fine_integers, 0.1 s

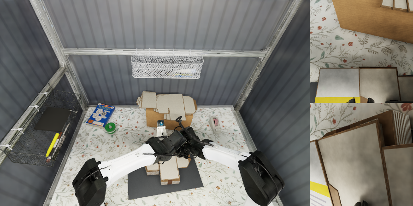R 329 -11 78, 25 58 -78, -11 -78 -61, 0. L 331 50 192, 73 9 -68, 13 -99 1, 11. Camera -84 62 902, 69 3 -72, 4 -100 0
32899,-1060,7809,-24693,2454,-2703,0,33050,5027,19224,-28386,-1889,-12340,1098

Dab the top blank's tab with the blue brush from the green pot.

32559,-1385,7151,-24936,2539,-2452,0,34901,8834,22692,-28589,-2286,-13458,0
